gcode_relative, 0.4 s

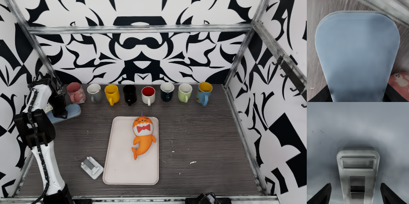R -208 -11 34, -1 -3 -100, -32 95 -2, 78. L 468 438 71, 8 3 -100, 92 38 9, 71. Camera -118 -64 897, 62 -1 -78, -1 -100 0

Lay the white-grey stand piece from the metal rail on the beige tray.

T1 G91 G1 X-0.1 Y0.1 Z-10.0 A-0.2 B-0.3 C-0.2 S77.4
T2 G91 G1 X0.7 Y0.3 Z8.0 A0.0 B0.2 C0.0 S31.0
